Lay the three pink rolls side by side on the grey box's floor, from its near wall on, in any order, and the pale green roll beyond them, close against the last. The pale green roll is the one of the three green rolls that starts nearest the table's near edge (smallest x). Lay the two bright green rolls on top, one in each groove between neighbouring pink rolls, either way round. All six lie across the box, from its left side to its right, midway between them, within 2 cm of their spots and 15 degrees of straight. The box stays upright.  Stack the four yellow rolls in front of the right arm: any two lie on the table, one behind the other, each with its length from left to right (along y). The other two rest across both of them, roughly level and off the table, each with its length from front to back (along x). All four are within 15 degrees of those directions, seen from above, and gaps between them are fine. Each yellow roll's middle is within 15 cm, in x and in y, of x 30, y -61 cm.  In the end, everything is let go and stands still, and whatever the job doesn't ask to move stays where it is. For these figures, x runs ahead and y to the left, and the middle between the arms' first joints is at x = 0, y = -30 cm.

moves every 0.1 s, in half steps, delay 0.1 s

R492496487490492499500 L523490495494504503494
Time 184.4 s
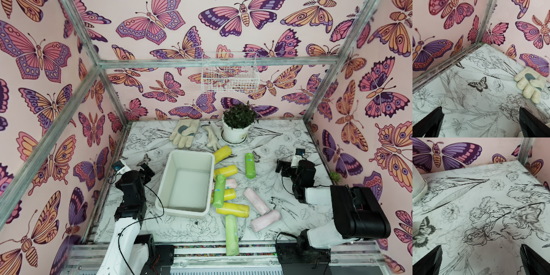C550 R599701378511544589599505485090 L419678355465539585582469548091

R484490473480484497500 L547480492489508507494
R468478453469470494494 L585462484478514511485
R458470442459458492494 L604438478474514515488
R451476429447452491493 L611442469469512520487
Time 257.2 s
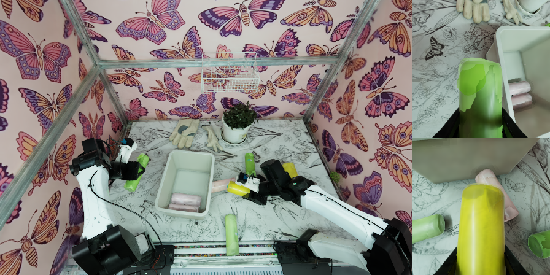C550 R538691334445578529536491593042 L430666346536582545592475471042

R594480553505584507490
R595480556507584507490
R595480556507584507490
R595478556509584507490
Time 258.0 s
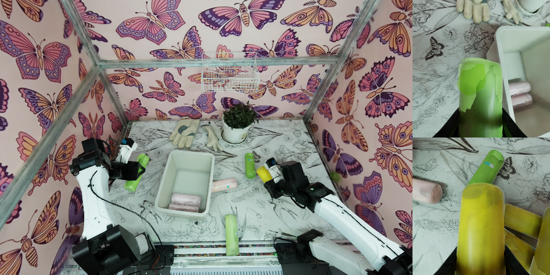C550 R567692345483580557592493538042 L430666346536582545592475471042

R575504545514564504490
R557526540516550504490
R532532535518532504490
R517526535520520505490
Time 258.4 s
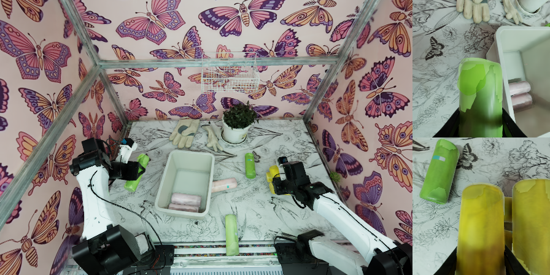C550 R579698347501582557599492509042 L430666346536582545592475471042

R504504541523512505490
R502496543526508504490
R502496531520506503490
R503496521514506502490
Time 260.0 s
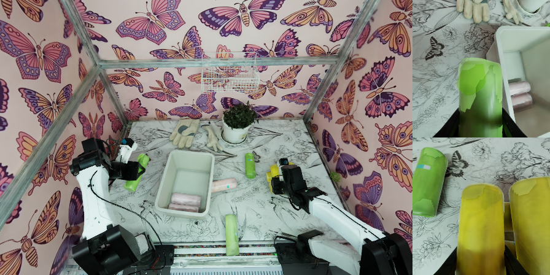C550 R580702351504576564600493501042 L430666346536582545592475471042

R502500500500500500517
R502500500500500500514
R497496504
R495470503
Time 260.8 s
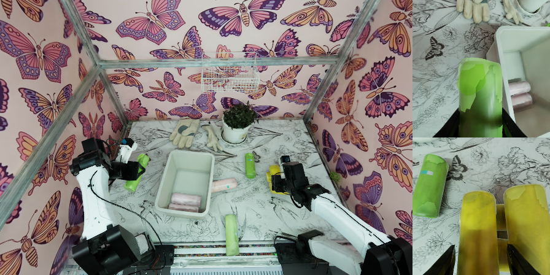C550 R580694352505576565600493501058 L430666346536582545592475471042

R447418489494442501500
R422478479486424498505
R404504481486416498505
R392512489492412501505
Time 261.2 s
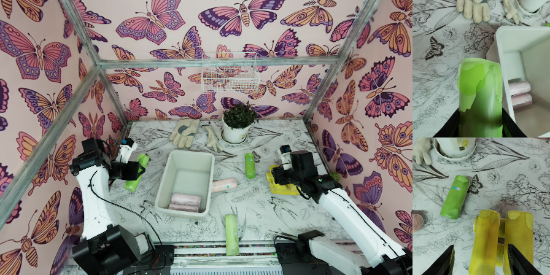C550 R575682353491576564597493522061 L430666346536582545592475471042

R386508494497410504500
R379498499501408508500
R376490505507406511500
R376486507508406513506
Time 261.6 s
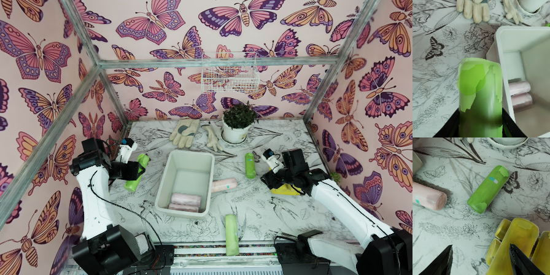C550 R562688352469582549581496558064 L430666346536582545592475471042

R376488503508406513506
R377488499508406513505
R379490497506408513500
R382492492504408515500
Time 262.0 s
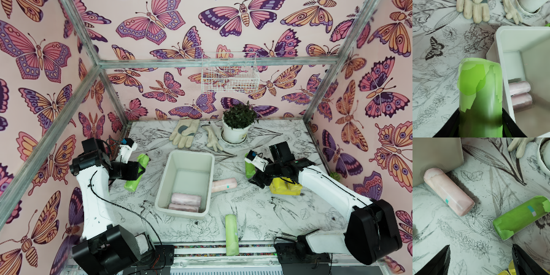C550 R546691354451581531551498586071 L430666346536582545592475471042

R385496486502408512500
R390498481498408512506
R394500475496410512506
R411498471494424511500
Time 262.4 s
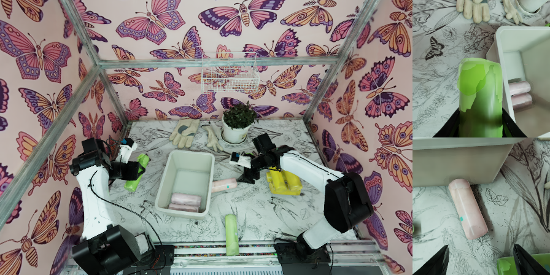C550 R530693357441580509513498599075 L430666346536582545592475471042

R430496464494436511500
R457492462492456511500
R474486466492472511500
R484486470491482509500
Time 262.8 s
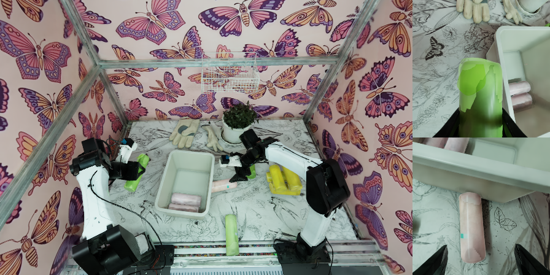C550 R521695357440580494486497599076 L430666346536582545592475471042

R485486474491488509500
R483486477491490509500
R483486479491490509500
R484488482493492507500
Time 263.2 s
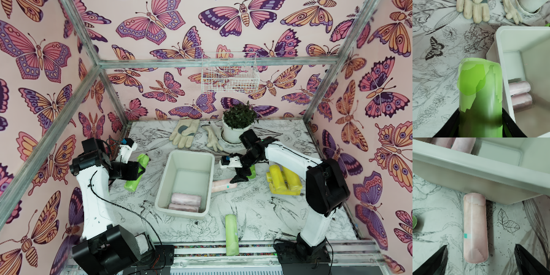C550 R521694356439579491483498598076 L430666346536582545592475471042

R488492486493494505500
R495496489
R499498496
hold
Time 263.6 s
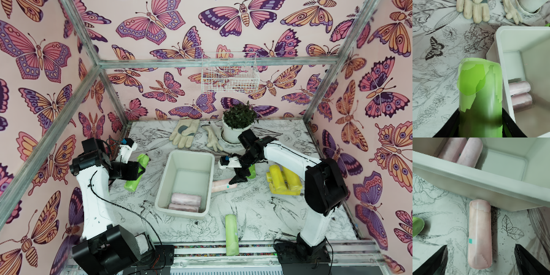C550 R519693353437577487480500598076 L430666346536582545592475471042

hold
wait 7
R498522500506502501500
R494542497512500502500
R493572491516500502500
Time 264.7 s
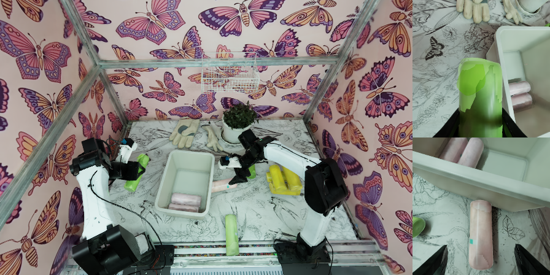C550 R519694353437576487479500598076 L430666346536582545592475471042

R489584492520500503500
R490580503522502503500
R489570519520504503500
R490560525516504502500
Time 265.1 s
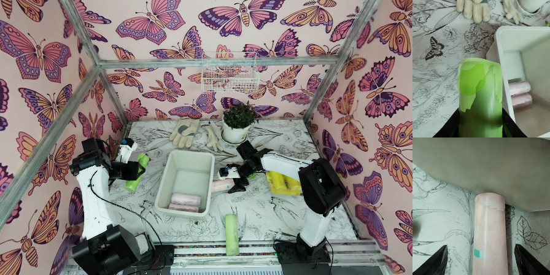C550 R519706349437577487477497597076 L430666346536582545592475471042

R495560523510504501500
R500544512508504499500
R503526506506504499500
R503512505504504499500
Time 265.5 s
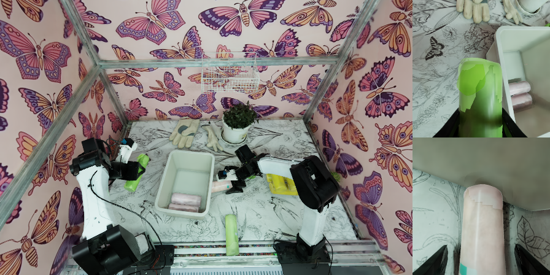C550 R517714352436576492478492597076 L430666346536582545592475471042

R504508503
R506510501
R506510499
R506510499
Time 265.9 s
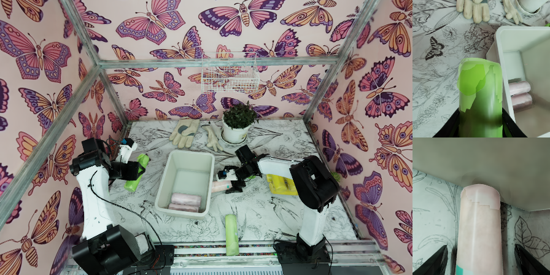C550 R517714353435576493478490597076 L430666346536582545592475471042

R506506499
hold
hold
hold
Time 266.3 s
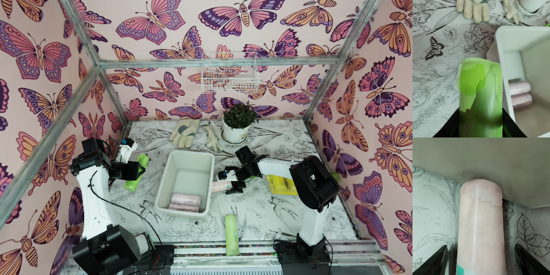C550 R517715352436577494479491597076 L430666346536582545592475471042

hold
R500498500500500500460
R500498500500500500460
R500498500500500500462
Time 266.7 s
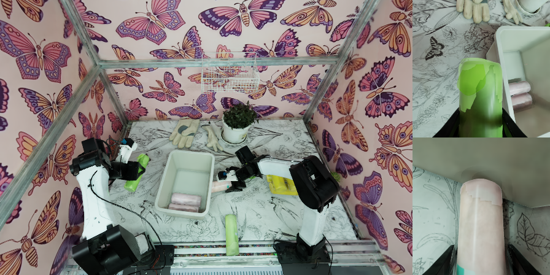C550 R518716352436577494480491597051 L430666346536582545592475471042

R500498498500500500478
R500498498500500500481
R500498498500500500481
R500500498500500500481
R516490498
R533482498
R557482496
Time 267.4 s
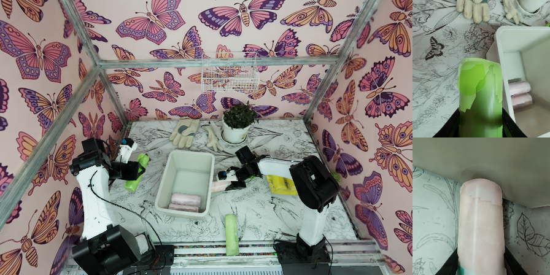C550 R518716352436577494480491597040 L430666346536582545592475471042

R575480498
R567490499
R549498497503494505490
R521498495503492506490
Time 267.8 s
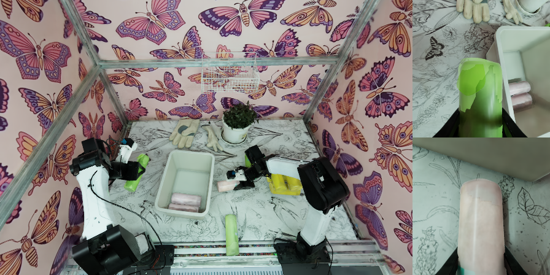C550 R528715353438578496483492598040 L430666346536582545592475471042

R509496493503492505490
R505496495502494502490
R505496495
R505496495
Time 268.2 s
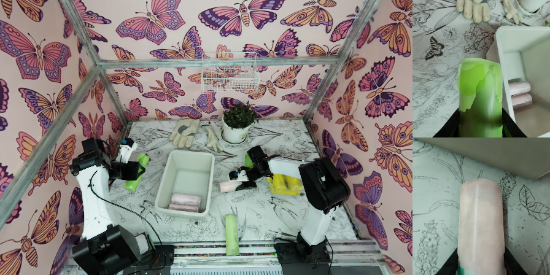C550 R530716352436577495480490597040 L430666346536582545592475471042

R505496497
R505496497
R505496497
R503496496
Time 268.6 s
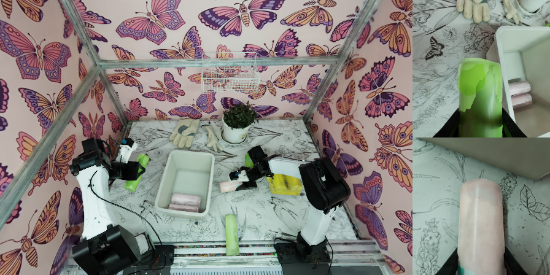C550 R530716352436577495479489597040 L430666346536582545592475471042

R500496498
R498496498
R496496499
R496496501
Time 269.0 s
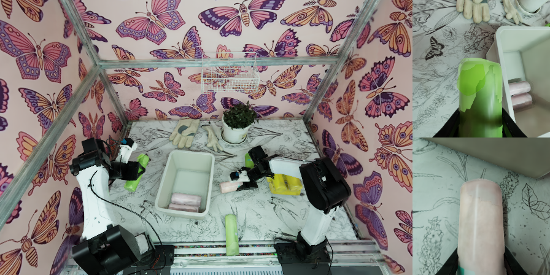C550 R531716352436577494479490597040 L430666346536582545592475471042

R496496501
R496496501
R496496501502500502526
R496496501502500502526
R496496501502500502520
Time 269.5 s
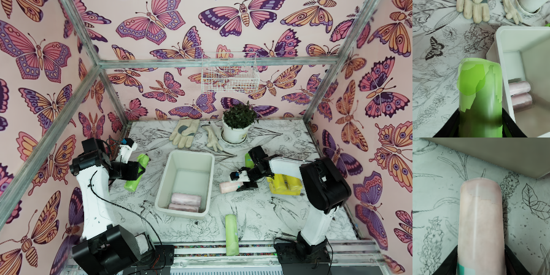C550 R531715352436577494479490597055 L430666346536582545592475471042

hold
hold
hold
R498504502498502488500
R496504499497502475500
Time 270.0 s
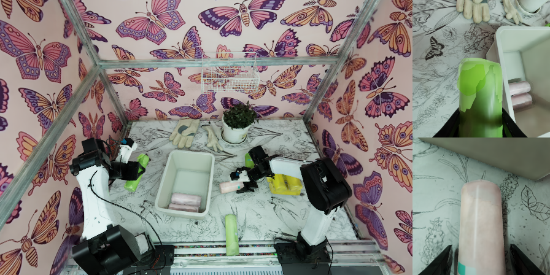C550 R531715351436576494479490597065 L430666346536582545592475471042

R494504503498502457500
R492506503498502443500
R500512502496506441500
R513526496492508444500
